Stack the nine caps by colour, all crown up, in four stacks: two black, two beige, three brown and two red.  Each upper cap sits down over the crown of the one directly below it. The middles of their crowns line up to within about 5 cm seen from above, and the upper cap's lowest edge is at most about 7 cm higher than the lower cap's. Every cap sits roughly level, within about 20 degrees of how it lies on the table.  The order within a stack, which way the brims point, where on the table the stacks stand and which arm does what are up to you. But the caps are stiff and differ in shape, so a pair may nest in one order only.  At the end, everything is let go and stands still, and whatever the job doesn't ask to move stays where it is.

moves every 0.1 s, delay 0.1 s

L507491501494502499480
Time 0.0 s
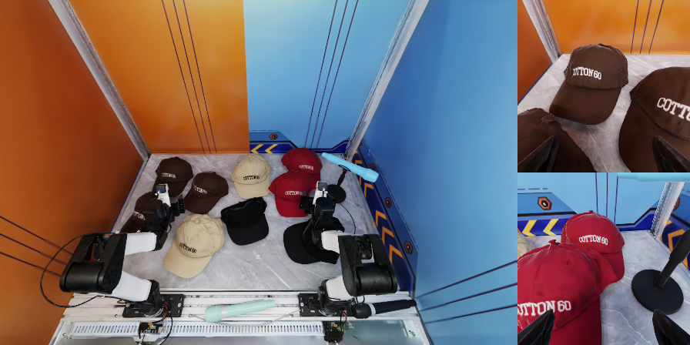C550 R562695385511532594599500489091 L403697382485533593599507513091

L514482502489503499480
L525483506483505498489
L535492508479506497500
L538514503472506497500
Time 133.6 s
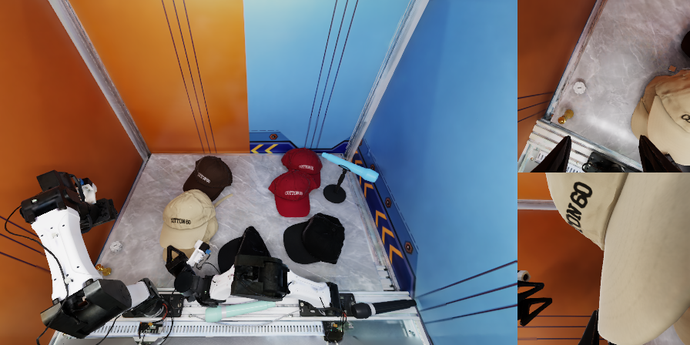C550 R418696324437500578501600500005 L374660335483591536590500543066

R503493503501506505496
R504494503500503503496
R502495503
R500496502
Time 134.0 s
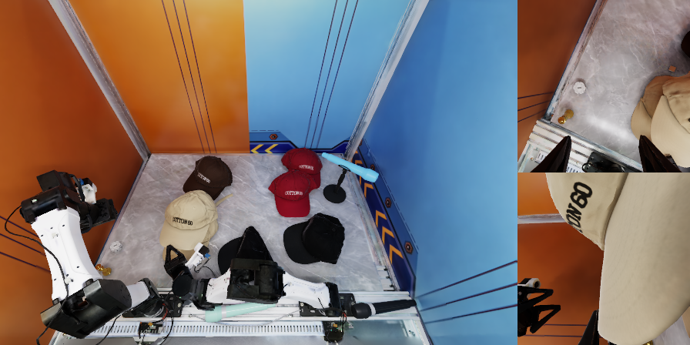C550 R419695325443496582494600501005 L374660335483591536590500543066

R500497501
R499497501
R499497501
R499497501
R498501497500498499496
R497504493499497499496
R496508492498497499496
R496511491498497499496
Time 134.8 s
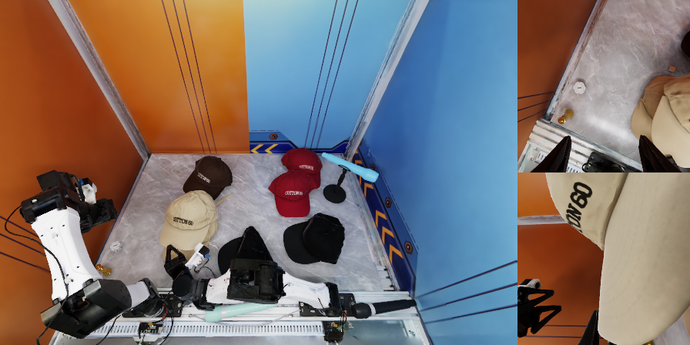C550 R419695324443496582494600501005 L374660335483591536590500543066

R497513494498498498496
R498515496498498498496
R498514497
R498514498
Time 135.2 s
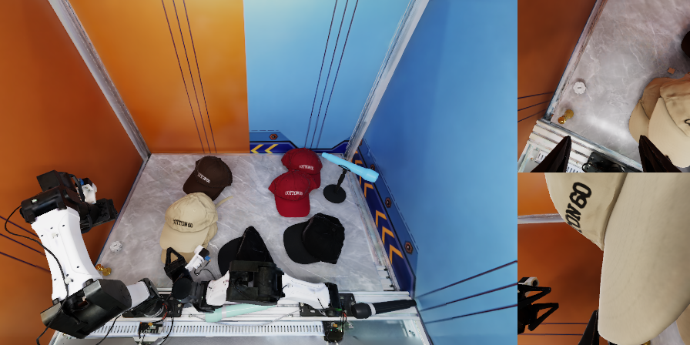C550 R419697323443497582495600500005 L374660335483591536590500543066

R498511498
R497509498
R497506498499498500540
R497505497499498501540
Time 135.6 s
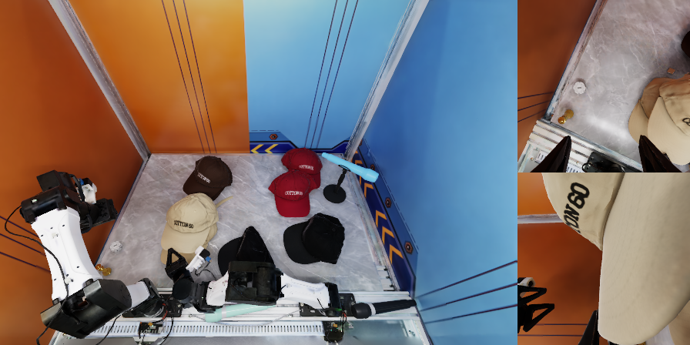C550 R419699323443498582496600500011 L374660335483591536590500543066

R497504498499498501540
R498504498499498500523
R498504498499498500516
R498504499499498500505
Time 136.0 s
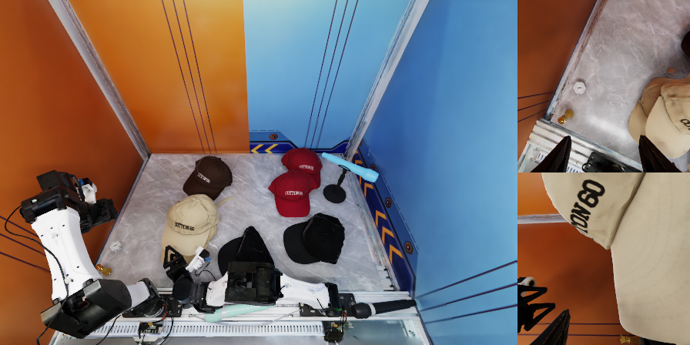C550 R419699323443497582495600500063 L374660335483591536590500543066

R498504498
R498505499
R498505499
R499507497495498496500
R500510495490498493500
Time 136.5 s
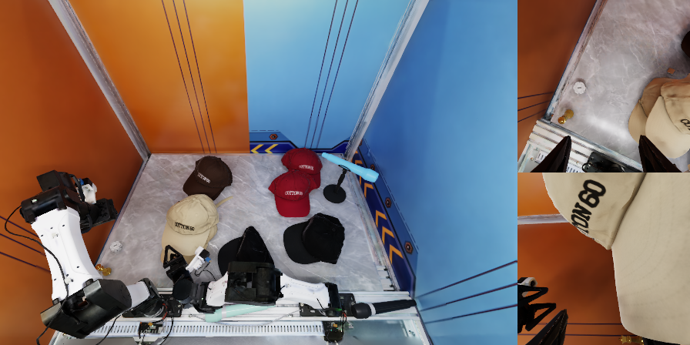C550 R419699323443497582494600500066 L374660335483591536590500543066

R503511492486498489500
R506504490484498487500
R510497486485498487500
R514499484486498485500
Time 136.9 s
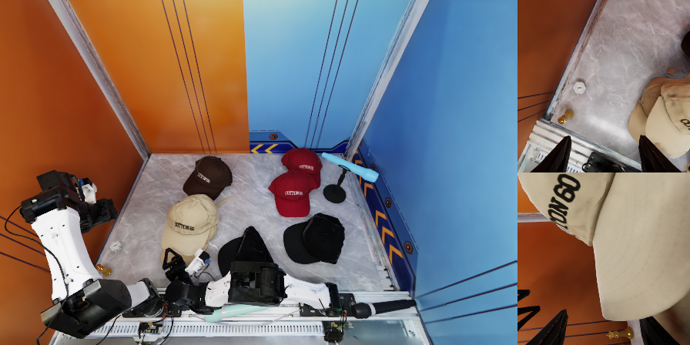C550 R419701320443512581504599488066 L374660335483591536590500543066

R517507482488497483500
R519511482488497481500
R519502484490497481500
R518490486492497482500
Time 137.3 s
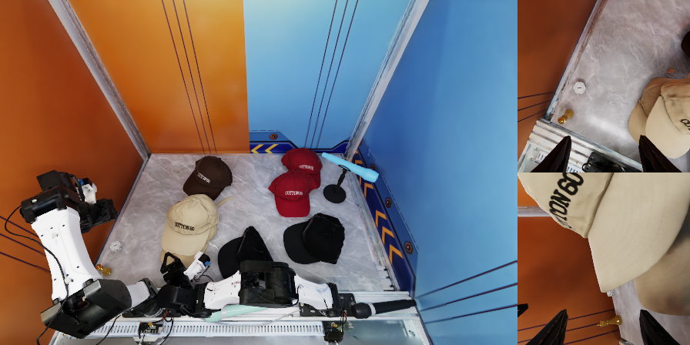C550 R421702315443527578517596480066 L374660335483591536590500543066

R515474488494497485500
R514464489495497486500
R512471493496498490500
R512483496497499493500
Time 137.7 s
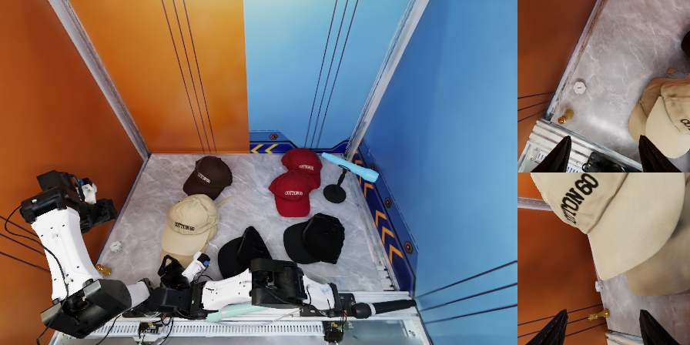C550 R423696312446537575531592477066 L374660335483591536590500543066

R511496498497500494500
R510500499498500495500
R508497499498500497500
R506494499
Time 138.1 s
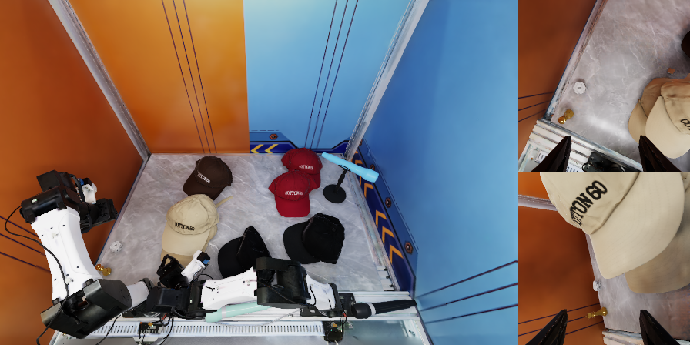C550 R425695311447541575536590476066 L374660335483591536590500543066

R505494499
R505493499
R505493499
R504493499
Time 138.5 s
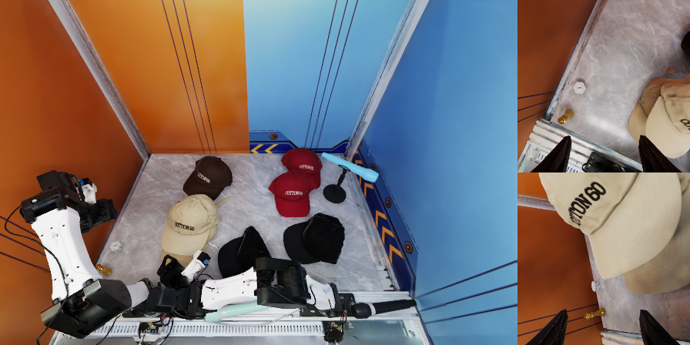C550 R425695311448541575536590476066 L374660335483591536590500543066

R504493499
R504493499
R504493499
R504493499
R504492499
R503491499
R502491500
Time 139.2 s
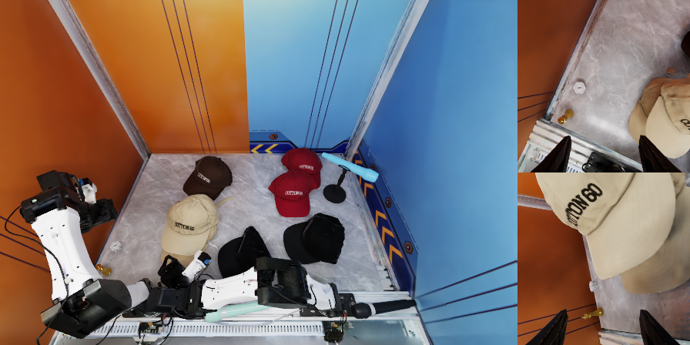C550 R426695311448542574538589475066 L374660335483591536590500543066

R501494500
R501496500
R501495500
R501495500
R501495500
R501495500
R501495500
R500495500
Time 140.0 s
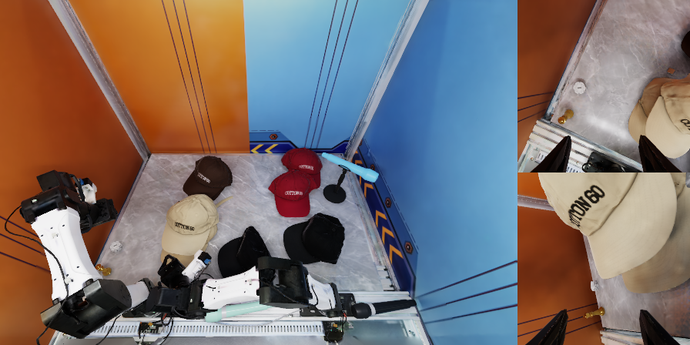C550 R426695311448543574537589475066 L374660335483591536590500543066

R500496500
R500497500
R500497500
R504492501500497496484
R507486503500495492484
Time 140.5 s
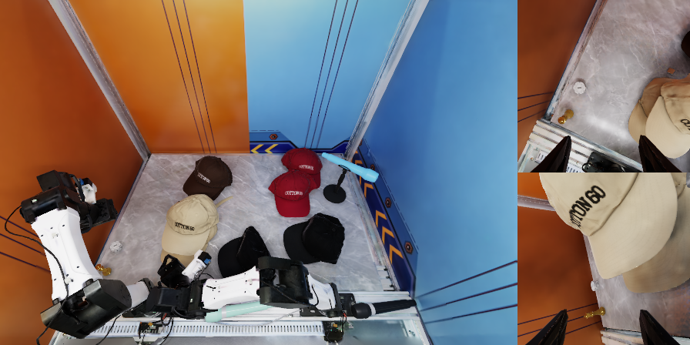C550 R426695311448543574538589475059 L374660335483591536590500543066

R517484508501491485491
R525485512502489481500
R535492519503488477500
R544505522503487473500
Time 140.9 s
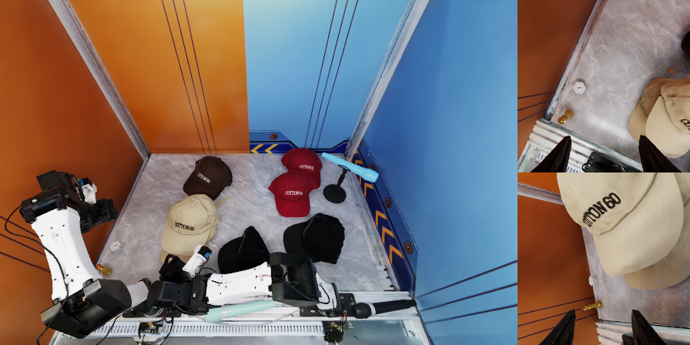C550 R431686312446548569549585479051 L374660335483591536590500543066

R548516522503486470500
R548520521503485469500
R534518514502488476500
R534517513502488477500
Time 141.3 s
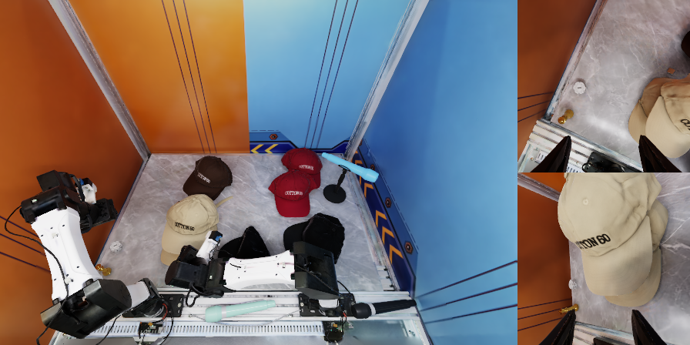C550 R444687319452559565569571487051 L374660335483591536590500543066

R537518514502488477500
R534518513502490480500
R537515517502490479500
R538514516502488478500
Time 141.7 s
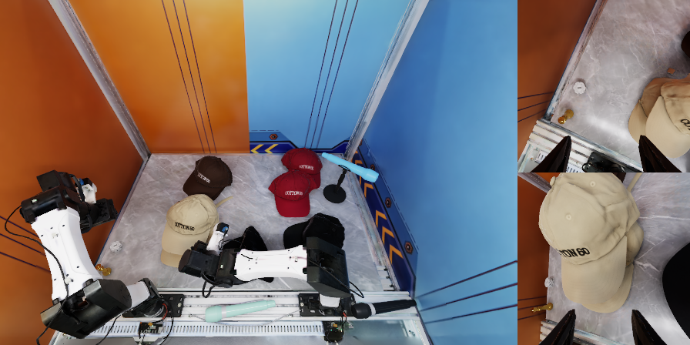C550 R453688323456566561581559495051 L374660335483591536590500543066

R533515513502490481500
R537516515502490479500
R539517515502489477500
R534516513501491480500
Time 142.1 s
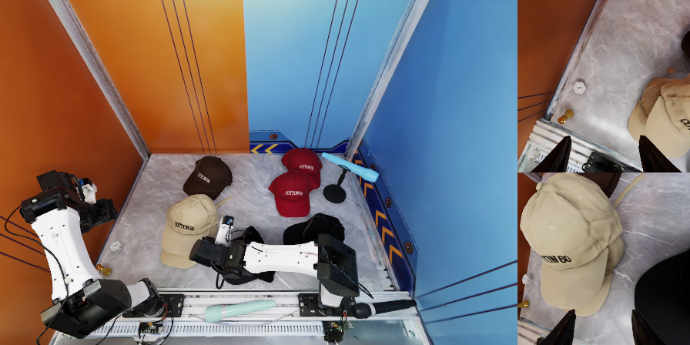C550 R462690327462572559590544503051 L374660335483591536590500543066

R537515515502490479500
R540516515502488477500
R534516512501490480500
R537515514501490479500
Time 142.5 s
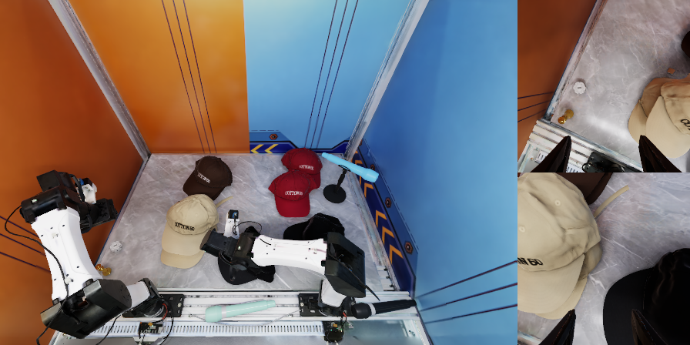C550 R473691333471576558595528511051 L374660335483591536590500543066

R539516515501489477500
R533515511500491481500
R537515514501491479500
R539515514501489477500
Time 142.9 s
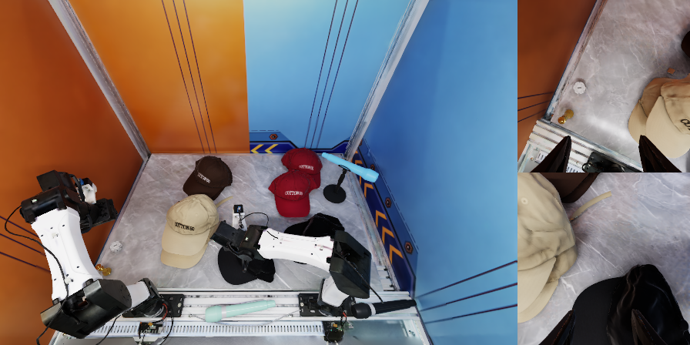C550 R481693337478579557597513519051 L374660335483591536590500543066

R546516517501488474500
R550516519501487472500
R549515518500486471500
R549515518501486470500
